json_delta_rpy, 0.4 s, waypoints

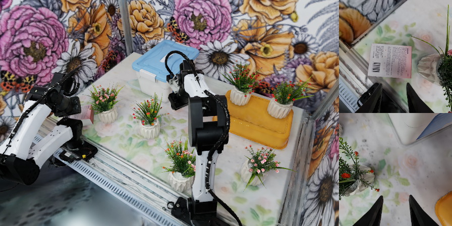R 340 -17 135, 20 39 -90, 88 -47 -1, 47. L 91 374 115, 41 37 -84, 71 -70 3, 45. Camera -265 -341 810, 59 35 -73, 51 -86 0

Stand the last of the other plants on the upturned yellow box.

{"right": {"position": {"x": -67.5, "y": 69.9, "z": -14.0}, "rotation": {"roll": -5.0, "pitch": -9.4, "yaw": -8.1}, "grip": 0.50}, "left": {"position": {"x": 0.0, "y": -0.1, "z": 0.0}, "rotation": {"roll": 0.0, "pitch": -0.1, "yaw": 0.0}}}
